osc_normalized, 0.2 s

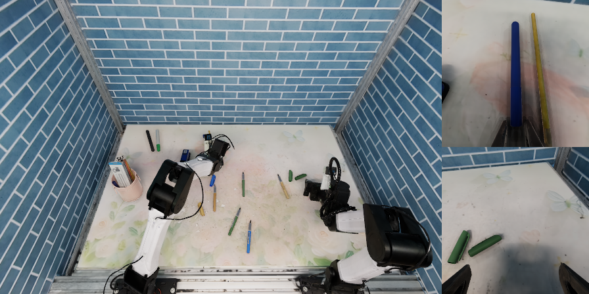R 373 -353 61, 88 -12 -46, -14 -99 -1, 92. L 543 109 15, 71 15 -68, 20 -98 0, 17. Camera -120 73 888, 64 -2 -77, -1 -100 1

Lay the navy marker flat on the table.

[0.000, 0.000, 0.000, 0.000, 0.000, 0.000, -1.00, -0.050, 0.026, 0.223, 0.004, 0.012, -0.013, 0.34]
